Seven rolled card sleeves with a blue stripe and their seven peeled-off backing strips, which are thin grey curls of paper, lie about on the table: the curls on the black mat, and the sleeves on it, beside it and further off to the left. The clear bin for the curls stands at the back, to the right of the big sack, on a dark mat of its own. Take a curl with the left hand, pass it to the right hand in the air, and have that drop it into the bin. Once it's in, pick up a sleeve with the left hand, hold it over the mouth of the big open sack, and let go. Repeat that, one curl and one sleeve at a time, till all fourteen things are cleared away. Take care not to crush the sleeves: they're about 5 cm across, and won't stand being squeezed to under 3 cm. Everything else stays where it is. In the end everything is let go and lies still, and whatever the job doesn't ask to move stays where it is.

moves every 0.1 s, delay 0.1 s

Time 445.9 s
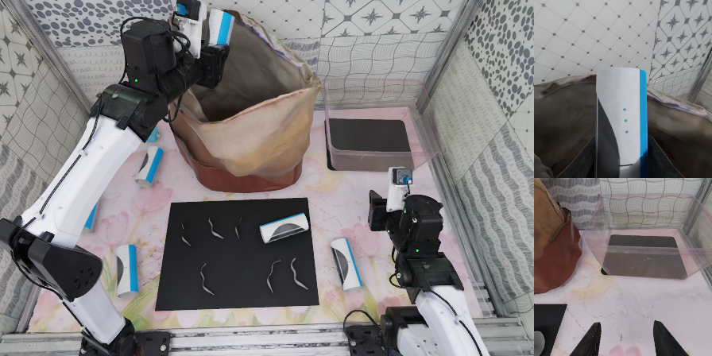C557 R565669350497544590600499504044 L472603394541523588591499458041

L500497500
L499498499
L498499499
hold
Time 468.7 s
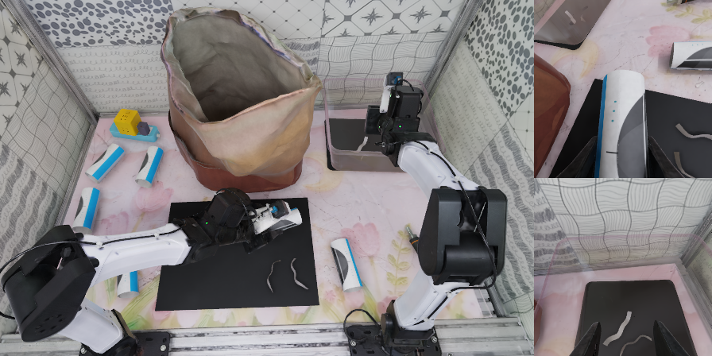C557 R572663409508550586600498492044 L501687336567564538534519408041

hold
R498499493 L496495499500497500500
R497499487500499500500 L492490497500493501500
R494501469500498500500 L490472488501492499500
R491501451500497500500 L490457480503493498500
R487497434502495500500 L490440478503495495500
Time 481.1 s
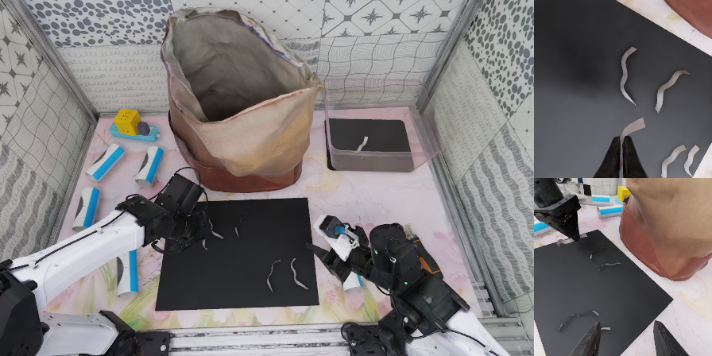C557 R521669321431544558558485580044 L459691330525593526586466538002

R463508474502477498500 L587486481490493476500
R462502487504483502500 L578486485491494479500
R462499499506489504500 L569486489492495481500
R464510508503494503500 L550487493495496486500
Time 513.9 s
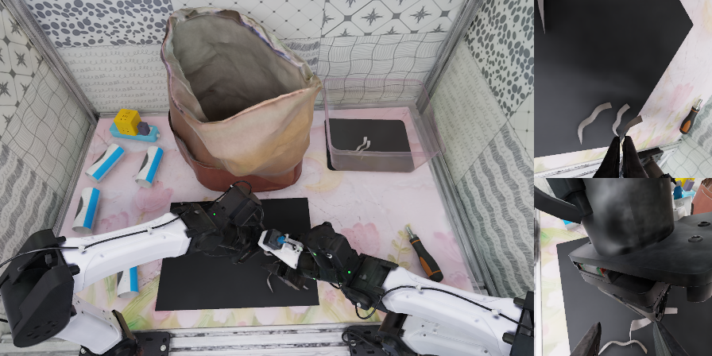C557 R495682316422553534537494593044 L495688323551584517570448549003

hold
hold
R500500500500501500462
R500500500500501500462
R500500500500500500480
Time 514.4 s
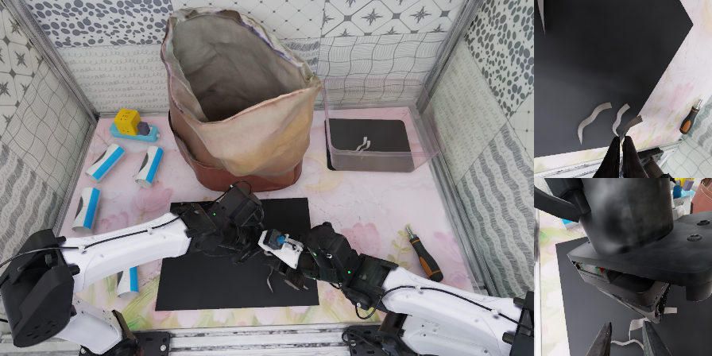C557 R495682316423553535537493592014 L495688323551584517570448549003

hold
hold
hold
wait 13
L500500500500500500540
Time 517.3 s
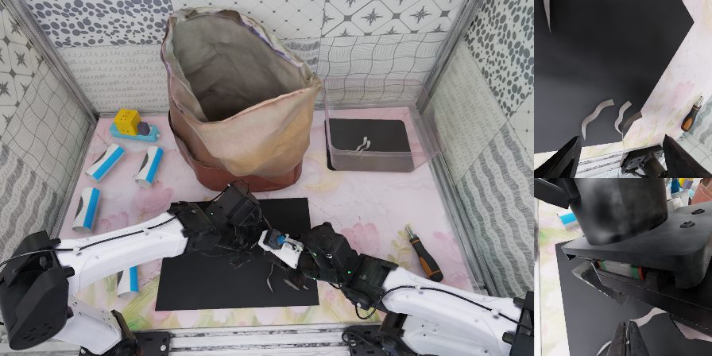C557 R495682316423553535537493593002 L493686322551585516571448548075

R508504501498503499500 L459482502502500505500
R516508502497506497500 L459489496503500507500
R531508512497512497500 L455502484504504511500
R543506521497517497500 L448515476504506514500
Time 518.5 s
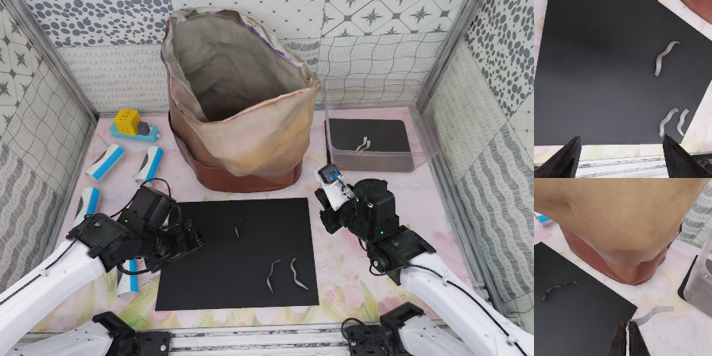C557 R528666352456548576583489555002 L449681317531592526586462533075

R554467562502526503500 L437516485501512522500
R556472563501525504500 L439514486501512522500
R557480565500525504500 L442514486501511522500
R556483567500524505500 L444514487501510521500
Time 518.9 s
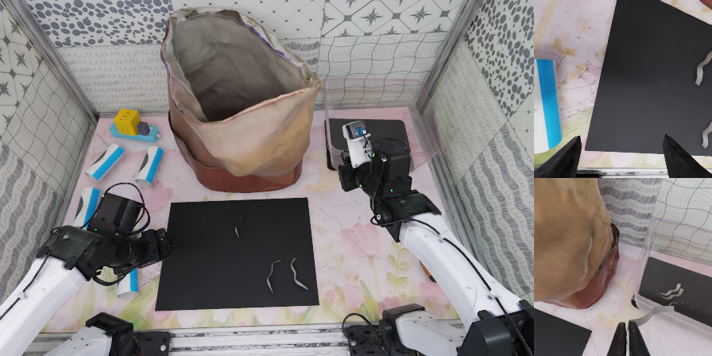C557 R545658373478548585595490530002 L431682314516594530593476527075

R555489567501523506500 L449515486500507519500
R555493568501523506500 L455516487499506517500
R550499561501520506500 L465516487497505514500
R544503555501517506500 L472516488496503511500
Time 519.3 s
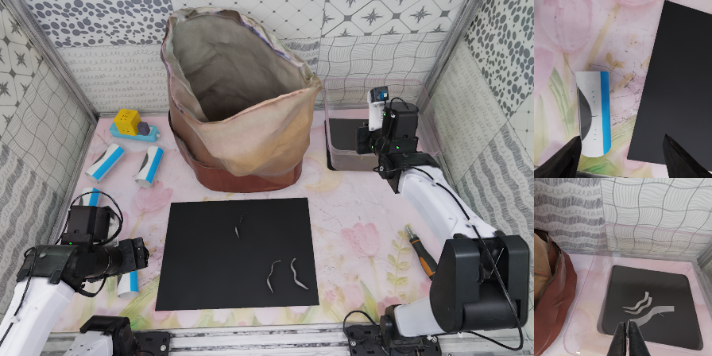C557 R561659395497550586600494507002 L416685312501594534596489525075

R533503539501512505500 L480514490496502508500
R524501529502509503500 L485513491496501505500
R514496516502506502500 L491509494497501504500
R509493510503504502500 L495507496497501502500
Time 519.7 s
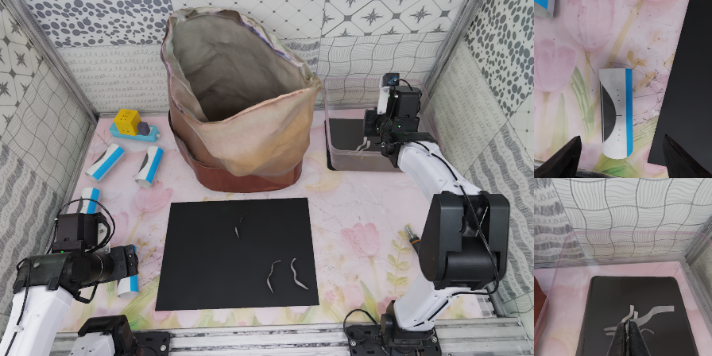C557 R570663407505553585600497496002 L410687309495594533597496526075

R507492506503503501500 L497507496497501502500
R507493505503502501500 L498507496497501501500
R507493505503502501500 L498507496497501501500
R506493505503502501500 L498507496497501501500
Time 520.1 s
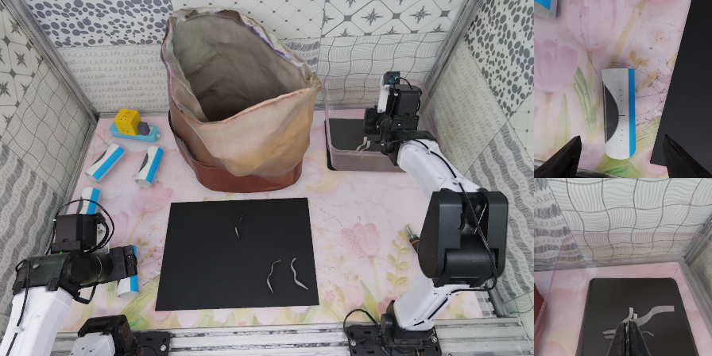C557 R570662408506552585600497495002 L409687309495594533597497525075

R505494505 L498505497
R503496503 L499503498
R502499502 L499502499
L499502499
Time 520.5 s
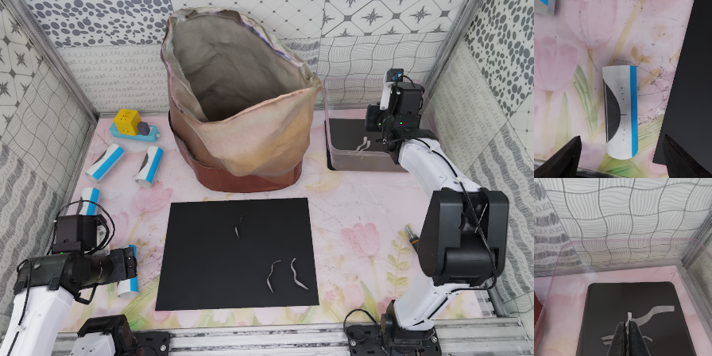C557 R572661409507550586600498493002 L409688308494595532597498524075

hold
hold
hold
hold
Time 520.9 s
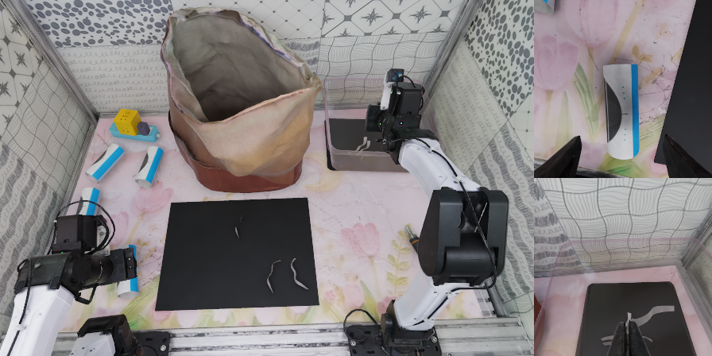C557 R572661410507550586600498493002 L409689308494595531597498524075

R500499500499500500540 L499502509504498500500
R500500499499500500540 L498504517507497501500
R500500499499500500525 L497516521508497501500
R499504498 L497525523508497501500
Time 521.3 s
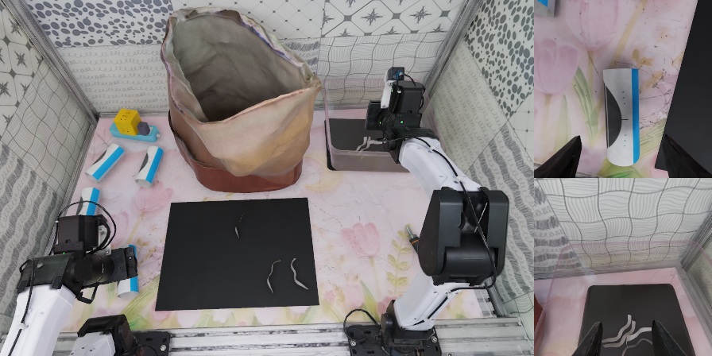C557 R572660410507549587600498493042 L408690310493594533597498525075

R499504498 L499533515504497500500
R500504498 L499535510502498499500
R500503498 L499526505500498499500
R500502499 L499518502500498499500
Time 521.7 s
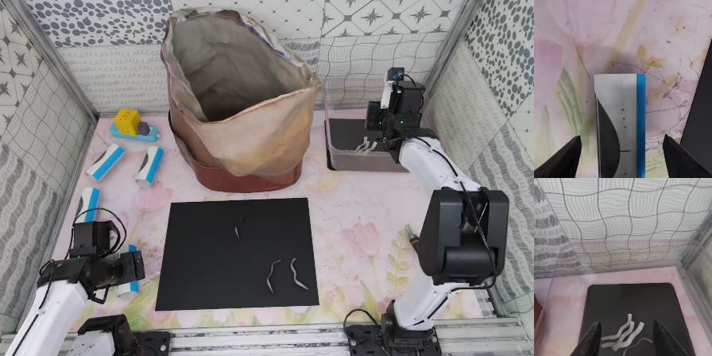C557 R572660410507550586600498493043 L408703311492595531597499526075

R500502499 L500506505
L501501505
L501499504
L501499503
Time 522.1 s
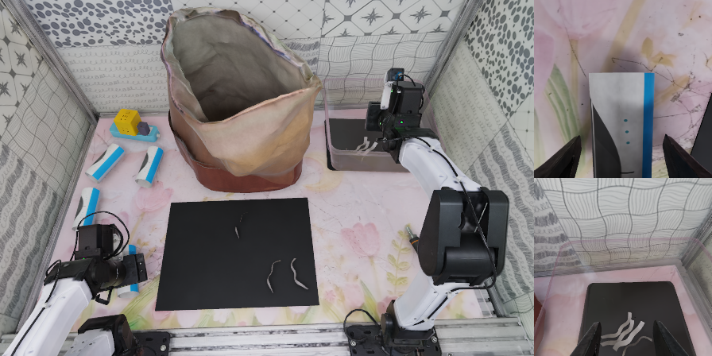C557 R572661410507551586600498493043 L408706311492595530596499527075

L501499502
hold
hold
L501499501500499499465
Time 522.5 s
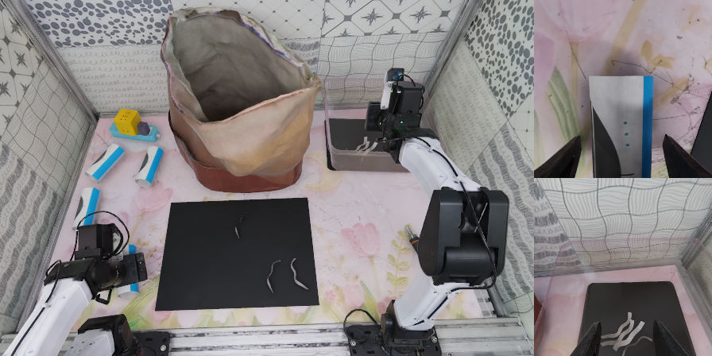C557 R572661410507551586600498493043 L407706311492595531596499527075

L501500501500499499465
L501499501500500499480
L501498498
L501498498
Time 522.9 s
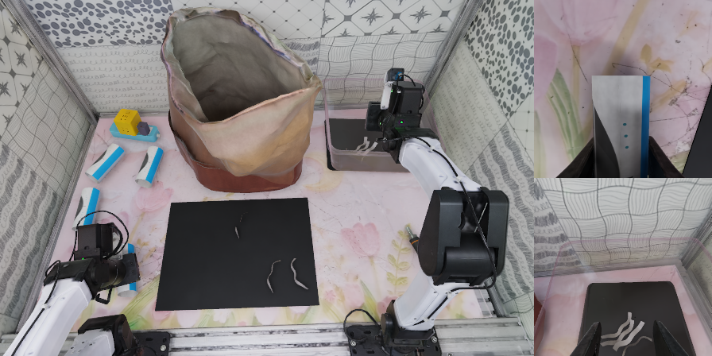C557 R572661410507551586600498493043 L407706312492595532596499528041

L501498498
L502497487494500499500
L503495476489499499500
L504481479492500499500
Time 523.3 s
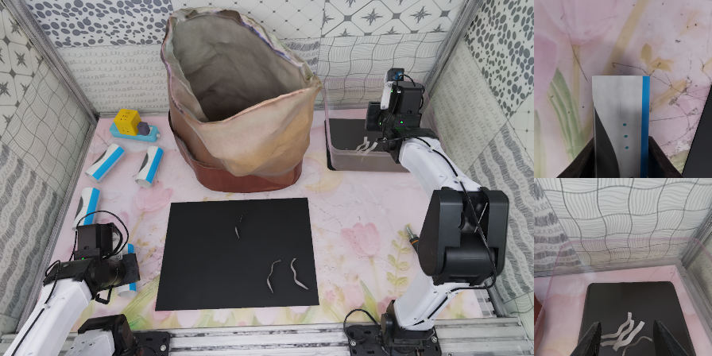C557 R572661410507551586600498493043 L408706311492595530596499528041

L504467487497500499500
L505455503504502499500
L506453512507504500500
L507463511506504500500
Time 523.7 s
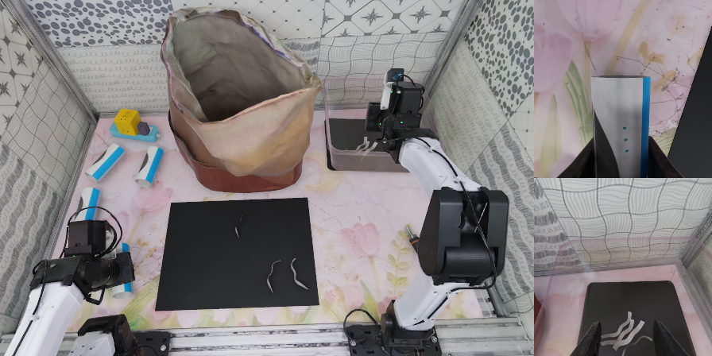C557 R572661410507551586600498493043 L408696310493595532596498528041

L506474509504504500500
L504485503
L502490501
L502493500
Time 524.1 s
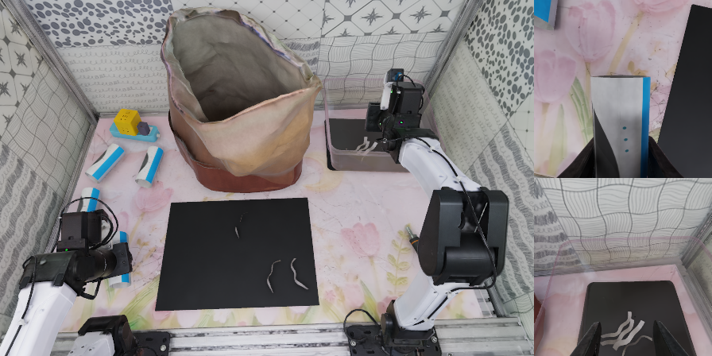C557 R572661409507551586600498493043 L409689313493593537597497525041

L502494501
L502493502
L502493502
L501494502
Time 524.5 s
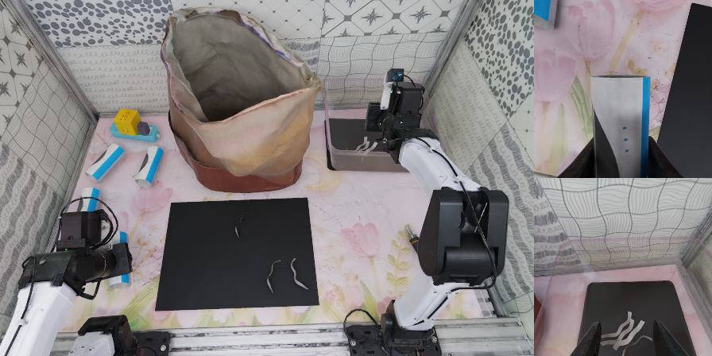C557 R572661410507551586600498493043 L409688313494593536597497525041

L501498500
hold
hold
hold
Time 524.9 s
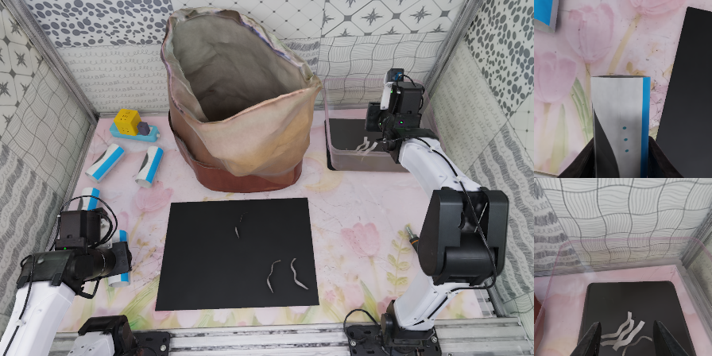C557 R572661410507551586600498493043 L410687313494593537597497524041

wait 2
R498499494501499500500 L502493504501501499500
R496499487 L504486508503502499500
R493499470501498500500 L509468521508505498500
R490492456503497500500 L514456531512508498500
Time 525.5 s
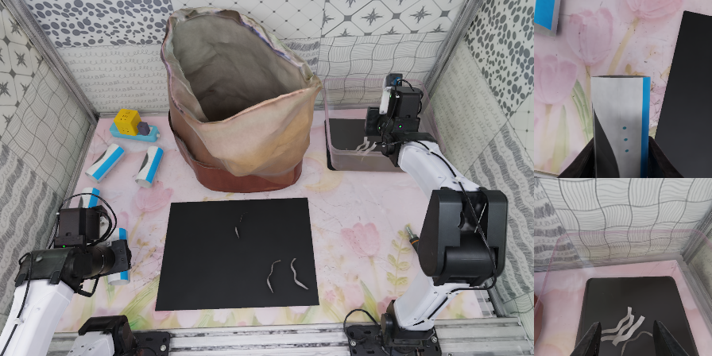C557 R572665407507553584600498493043 L410684314494592538597496523041

R488487440504496500500 L518443540516510498500
R486487433505495500500 L521437544518511498500
R484495428504494500500 L522433546519511499500
R482502427503493500500 L523431548520511499500
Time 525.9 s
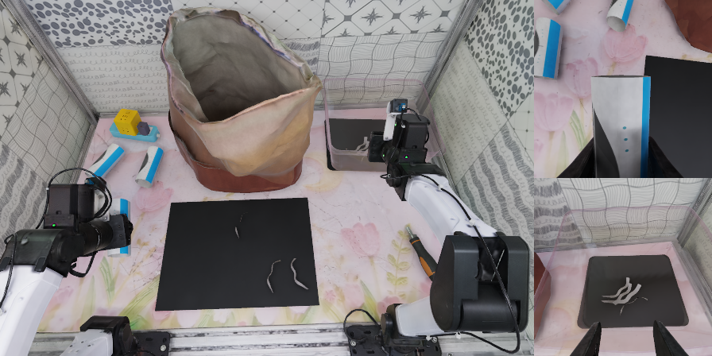C557 R571666386507553584600498493043 L415667326500585552599493513041

R481507428503493500500 L524430548520512499500
R481510428503493500500 L524430548520512499500
R483510438504493500500 L525430548521512499500
R486510448504493499500 L527427548522512499500
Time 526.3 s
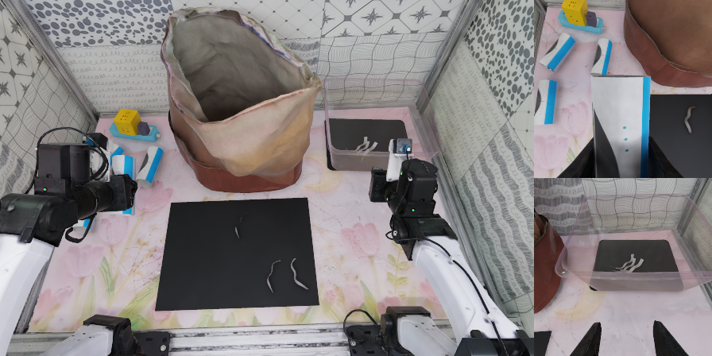C557 R568668362503548588600499498043 L422646341507575565600491500041

R489507466503494499500 L528427548523512499500
R491506478501495499500 L528426549523511499500
R492504489499496500500 L529426548524511499500
R494504494498497500500 L530424548525511499500
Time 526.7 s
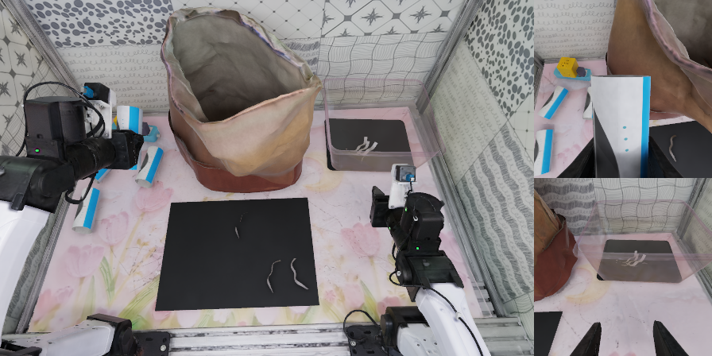C557 R566668351500541591600498500043 L429625356515561578599492487041

R495506496497497500500 L533424548526511499500
R495505496498497500500 L536423549527510498500
R495505497498497500500 L543432549527510497500
R495505497498497500500 L549441549526510496500
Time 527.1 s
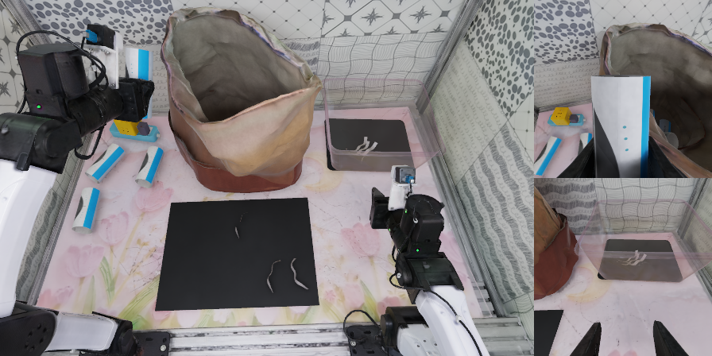C557 R566668351500542591600498501043 L439604372523542588597496476041

R496503498498498500500 L559464545521510496500
R497502498 L566479543518510496500
R498501499 L564497535513509497500
L556505530510507497500
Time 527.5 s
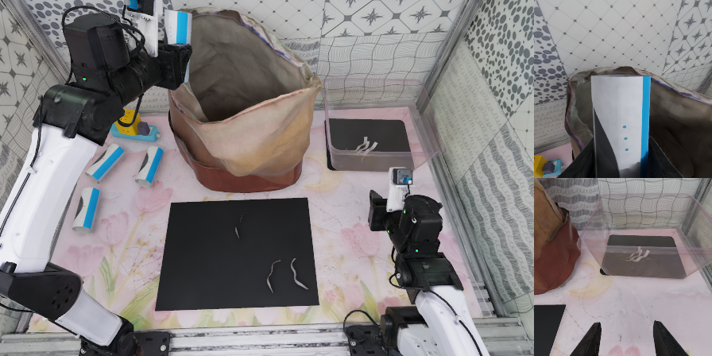C557 R565670350498544590600499503043 L459598386536527589593498463041

L539505521507505498500
L526502515506503498500
L512494509506501498500
L505488506507500498500
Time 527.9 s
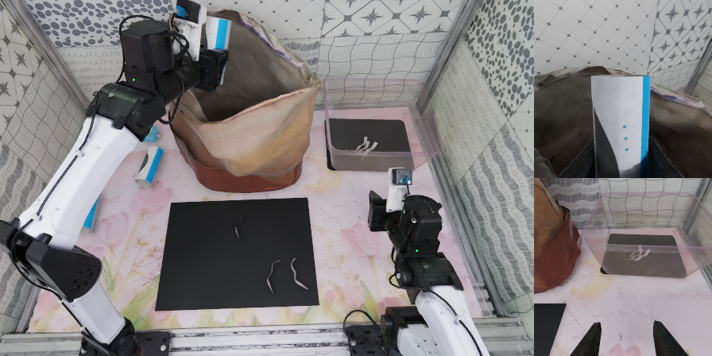C557 R565670350498544590600499503043 L472605392542527586590498457041

L501487505507499498500
L501489505506499499500
L501490504505499499500
L501492504505499499500
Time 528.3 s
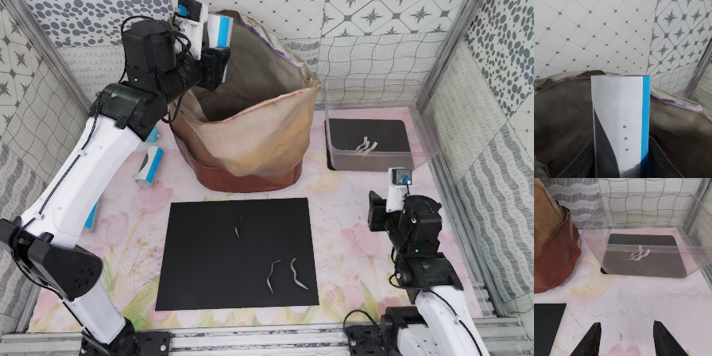C557 R565670350498544590600499503043 L473603393542525587590498457041

L501493504504499499500
L500495503
L500500502
L500502501
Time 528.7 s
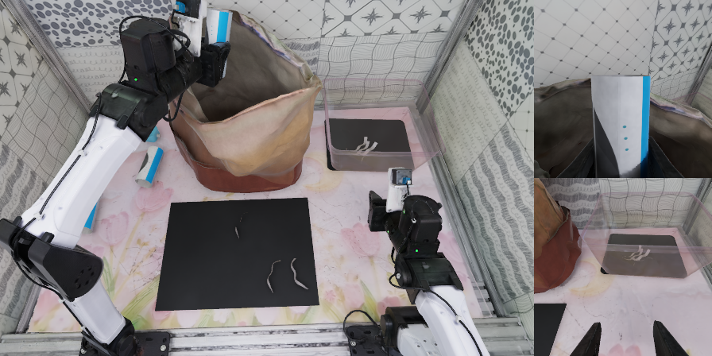C557 R565670350498544590600499503043 L473601394542521588590499457041

L501502501
L501503500
L501503500
hold
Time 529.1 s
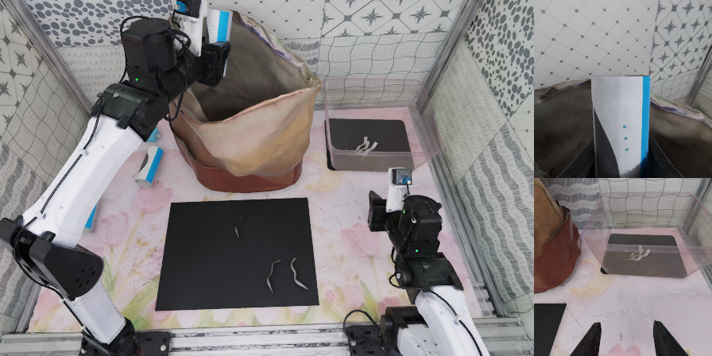C557 R565670350498544590600499503043 L473601394542521588590499457040

hold
hold
L499501500499500500526
L499501499499500500526
L499501499499500500514
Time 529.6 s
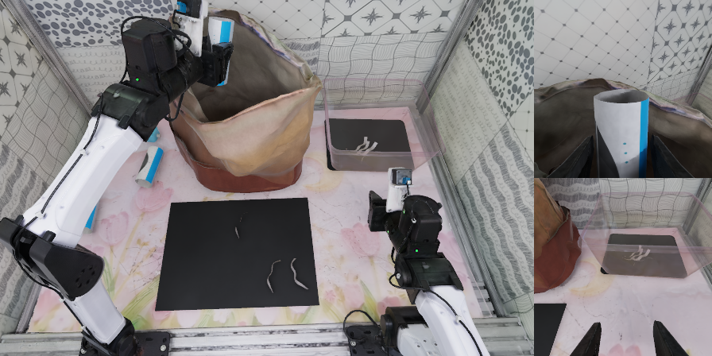C557 R565670350498544590600499503043 L473601394542521588590499457058

hold
hold
hold
hold
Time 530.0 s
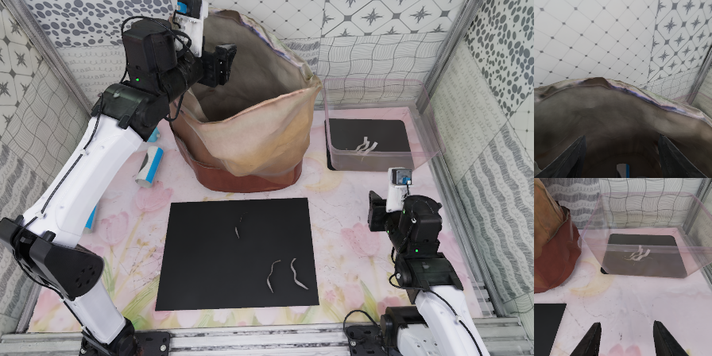C557 R565670350498544590600499503043 L473602394542522588590499457065

hold
L494505491494499501500
L489512482488498502500
L481507462484495502500
